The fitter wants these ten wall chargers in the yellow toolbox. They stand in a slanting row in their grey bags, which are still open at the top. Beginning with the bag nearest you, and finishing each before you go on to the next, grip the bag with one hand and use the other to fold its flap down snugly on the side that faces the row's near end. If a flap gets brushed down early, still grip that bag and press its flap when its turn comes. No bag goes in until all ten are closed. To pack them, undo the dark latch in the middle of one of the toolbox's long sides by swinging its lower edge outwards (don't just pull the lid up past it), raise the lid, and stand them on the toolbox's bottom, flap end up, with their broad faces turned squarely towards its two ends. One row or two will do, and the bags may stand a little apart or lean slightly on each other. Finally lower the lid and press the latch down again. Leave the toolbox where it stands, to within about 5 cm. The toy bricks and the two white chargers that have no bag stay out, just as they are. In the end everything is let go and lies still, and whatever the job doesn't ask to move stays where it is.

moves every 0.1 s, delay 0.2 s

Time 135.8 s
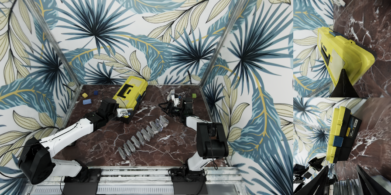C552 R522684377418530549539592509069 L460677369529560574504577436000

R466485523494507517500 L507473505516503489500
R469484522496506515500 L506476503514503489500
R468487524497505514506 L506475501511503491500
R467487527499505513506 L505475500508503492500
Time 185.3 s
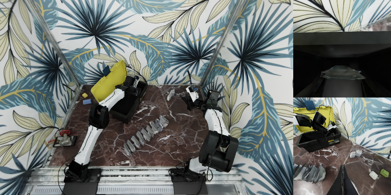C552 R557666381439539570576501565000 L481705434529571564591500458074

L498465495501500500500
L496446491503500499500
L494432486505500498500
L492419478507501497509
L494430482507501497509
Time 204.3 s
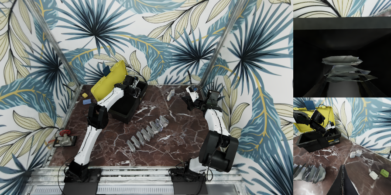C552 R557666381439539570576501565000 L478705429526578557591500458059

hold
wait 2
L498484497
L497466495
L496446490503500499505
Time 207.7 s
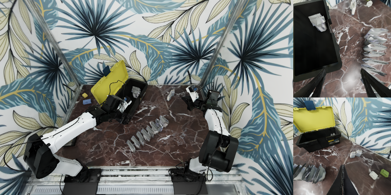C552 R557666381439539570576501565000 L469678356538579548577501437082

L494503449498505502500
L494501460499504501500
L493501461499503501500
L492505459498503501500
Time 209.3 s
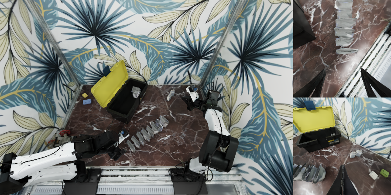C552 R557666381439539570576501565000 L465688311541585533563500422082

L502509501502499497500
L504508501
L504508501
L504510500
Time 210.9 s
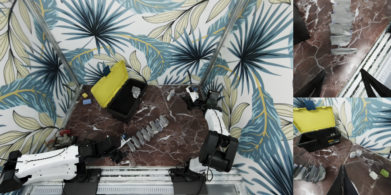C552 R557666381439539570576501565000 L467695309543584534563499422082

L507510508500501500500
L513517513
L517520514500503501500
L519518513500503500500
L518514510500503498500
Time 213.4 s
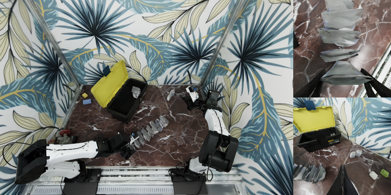C552 R557666381439539570576501565000 L477707317543584533561500421082

L500499500500500500460
L500499500500500500460
L500499500500500500476
L500499501500500500484
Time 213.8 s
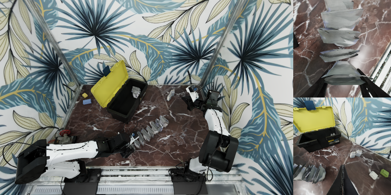C552 R557666381439539570576501565000 L477707317543584533561500421060

L500499500500500500484
L500499500500500500484
L496488497
L492477494
L485455501503500497490
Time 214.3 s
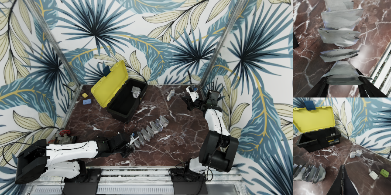C552 R557666381439539570576501565000 L477707317543584533561500421056

L483436510506500493490
L481428519507499492490
L479431522506500494490
L483440527504500497490
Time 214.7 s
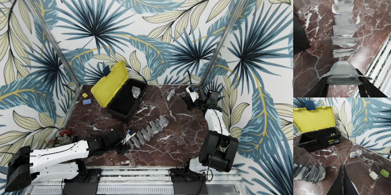C552 R557666381439539570576501565000 L473693319548580537562499422057

L487446531502499499490
L494454539501498500490
L499461546499497501490
L501476545499497501490
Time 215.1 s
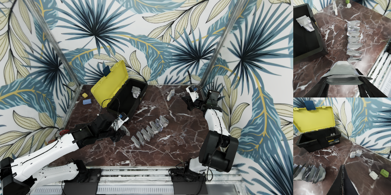C552 R557666381439539570576501565000 L468672332550574546567500426057

L501486541499497501490
L501491537500497500490
L502492526
L503492529502497498490
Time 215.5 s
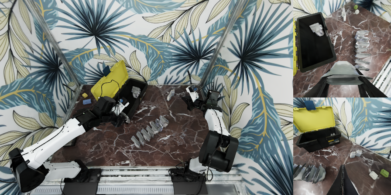C552 R557666381439539570576501565000 L468665348545575548572501431057

L504492534502497497490
L505491544503495497490
L506490538504496497490
L506489537505496496490
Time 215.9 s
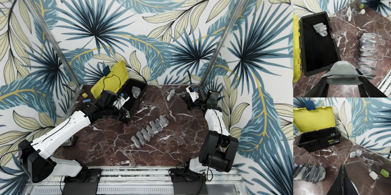C552 R557666381439539570576501565000 L468666360541577549576501435057

L505488540505495496490
L505487549505494496490
L505489540505495497490
L505491539504495497490
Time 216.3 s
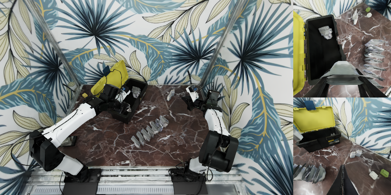C552 R557666381439539570576501565000 L469667370539576552579501439057

L504490540504494497490
L503489549505493497490
L502492539504493497490
L501494538503493497490
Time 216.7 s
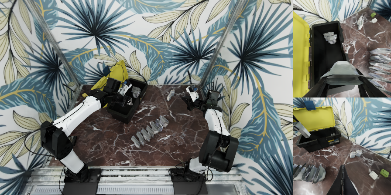C552 R557666381439539570576501565000 L470666385537575555582501443057

L501493540503492497490
L501491548503491497490
L499495537502492498490
L498503535500492500490
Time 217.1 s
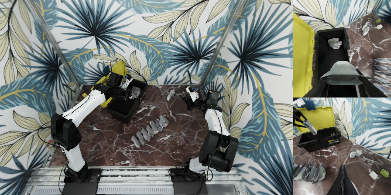C552 R557666381439539570576501565000 L471666395536573558585501447057

L498509534498492500490
L499509537499492500490
L498523529496493501490
L497534520493494503490
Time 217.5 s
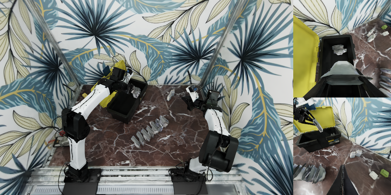C552 R557666381439539570576501565000 L473667410533572561588500453057

L498536515492495503490
L499540511492496503490
L499539507492496503490
L499535505493497503490
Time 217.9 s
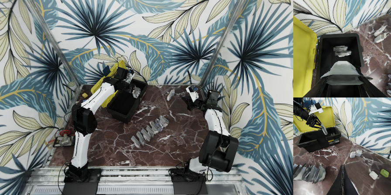C552 R557666381439539570576501565000 L473677415529577557589500455057

L499529506495497503490
L499517505497497502490
L499513505498497501490
L500510505
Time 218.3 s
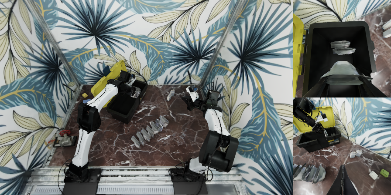C552 R557666381439539570576501565000 L473689416525582551590500456057

L501511506
L501512506
L501513507
L501512507500498500490
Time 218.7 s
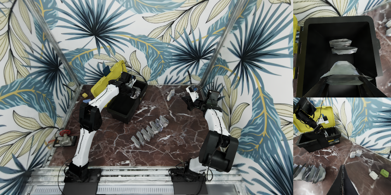C552 R557666381439539570576501565000 L473693416525583550590500456057

L501513507
L501515506
L501510507
L501504507
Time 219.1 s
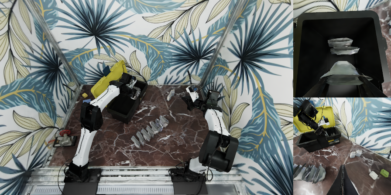C552 R557666381439539570576501565000 L473696417524584549590500456057

L500502506
L500502505
L500503505
L500503504
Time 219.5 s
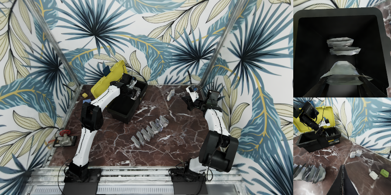C552 R557666381439539570576501565000 L474697417524584549590500456057

L500503504
L499502503
L499500502
L500498501
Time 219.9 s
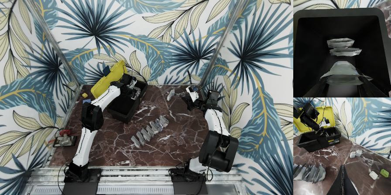C552 R557666381439539570576501565000 L474698418524584549590500457057

L500497501
L500497501
L500498500
L500498500
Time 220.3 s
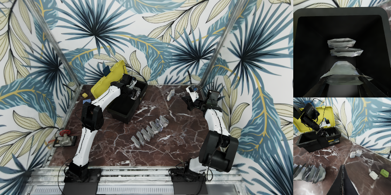C552 R557666381439539570576501565000 L474698418523584550591500458057

hold
L500498500
L500498500
L500498500
L502503504
L504507508
L504509507
L502516505
L501518502497500502490
L502516503
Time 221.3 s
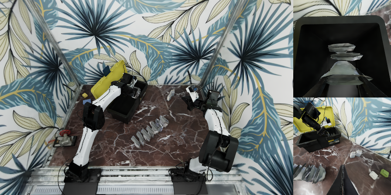C552 R557666381439539570576501565000 L475698421524582552591500458057

L501512502
L501513499
L501513499
L501514499
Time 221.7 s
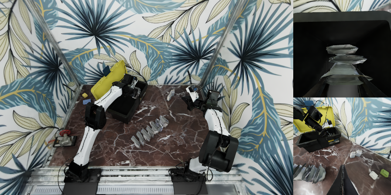C552 R557666381439539570576501565000 L475701423524582552591500458057

L501514500
L501513500
L501511499
L501509497
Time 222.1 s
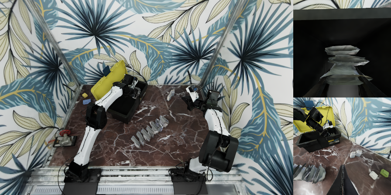C552 R557666381439539570576501565000 L476703424524583551591500458057

L500508497
L500508497
L500508497
L500508497
L500507497
L500505497
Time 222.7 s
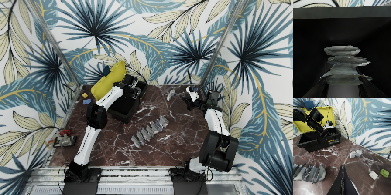C552 R557666381439539570576501565000 L476704424523583551591500458057

L500502497
hold
hold
hold
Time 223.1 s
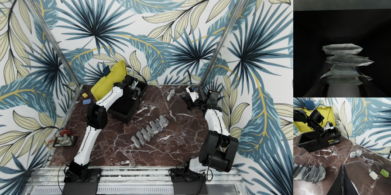C552 R557666381439539570576501565000 L476705424523584550591500458057

L500500499500500500518
L500500499500500500518
L500500499500500500514
hold
hold
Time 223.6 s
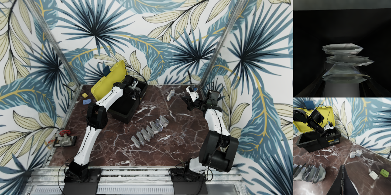C552 R557666381439539570576501565000 L476705424523584550591500458073

hold
L499479498
L498461496
L496440492504500498505
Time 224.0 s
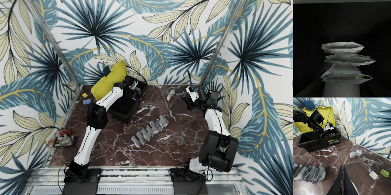C552 R557666381439539570576501565000 L475706423522584549591500458073

L495425488507500497505
L494423477508501496507
L493423471510501495505
L496442464508503496500
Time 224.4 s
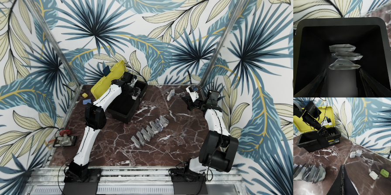C552 R557666381439539570576501565000 L474694421523583551591501458079

L500459463507504497500
L504475466505505498500
L508485463503507499500
L510487462503508499500
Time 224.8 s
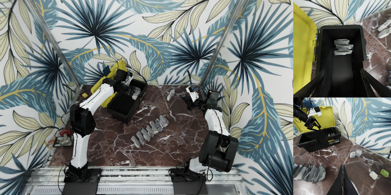C552 R557666381439539570576501565000 L470679409525580554591500458082

L509487459503508499500
L509483470504507498500
L509482470504507498500
L508485468503507498500
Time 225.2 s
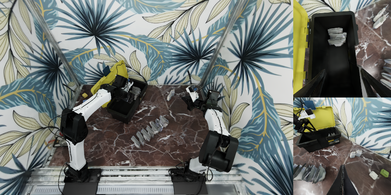C552 R557666381439539570576501565000 L470680395526582551588501453082

L507490458501508499500
L507489468502507499500
L508487468502507499500
L507490465502507499500
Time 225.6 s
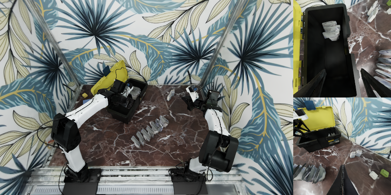C552 R557666381439539570576501565000 L470679383528583549586501448082

L506493457501508499500
L506491466501507499500
L506489468502507499500
L505493464500507500500
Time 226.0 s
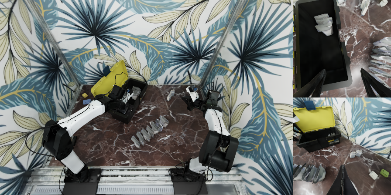C552 R557666381439539570576501565000 L470679371530583546582501443082

L504498454499508501500
L503495464499506500500
L501495464499505500500
L500497462499505501500
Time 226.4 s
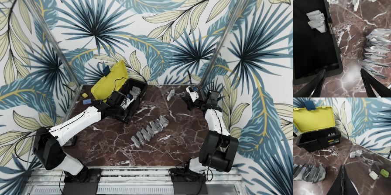C552 R557666381439539570576501565000 L471678360533583544578501438082

L501501453497506502500
L500499463498504501500
L499499464498503501500
L498501461497503502500
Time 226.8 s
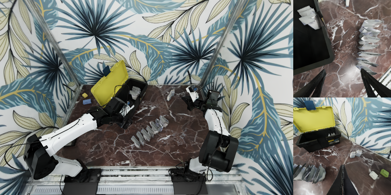C552 R557666381439539570576501565000 L471678348536584541574501432082

L498503453496504502500
L498501464497503502500
L496506466497502502500
L496512465497502502500
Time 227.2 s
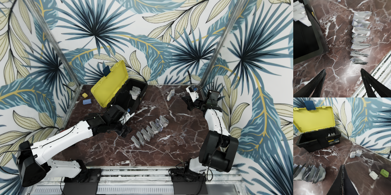C552 R557666381439539570576501565000 L472678336537585537570501428082

L496517457497503502500
L497510469498502501500
L498512475498501501500
L499515480
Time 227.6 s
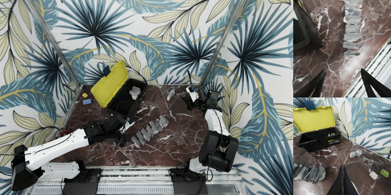C552 R557666381439539570576501565000 L471682324537587533565501424082

L500520477498501501500
L501515481
L503507488
L506505495501499497500
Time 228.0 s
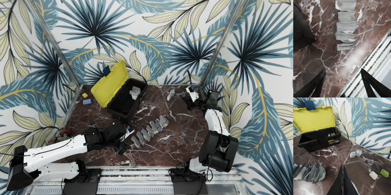C552 R557666381439539570576501565000 L470689316535589529563501423082

L508504500
L508505502
L508507502
L508508501
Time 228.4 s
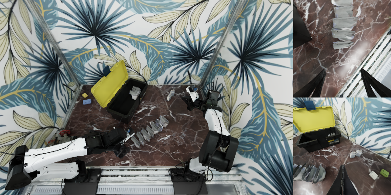C552 R557666381439539570576501565000 L471691314536588530563500423082

L507508501500500500500
L507507501
L506505500
L504504500
